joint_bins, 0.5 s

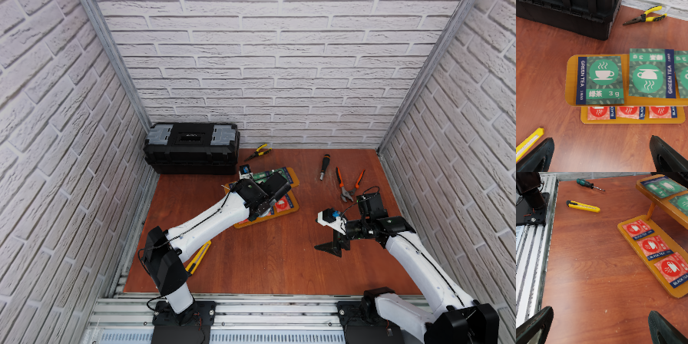R joints 10 62 47 -49 -50 -58, 207 -140 185, 15 80 -58, 98 -19 -1, 89. L joints -49 97 93 -68 -38 -61, 317 97 226, 61 22 -76, 32 -95 -1, 88. Camera -115 62 931, 61 0 -79, 0 -100 0

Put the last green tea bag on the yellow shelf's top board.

done
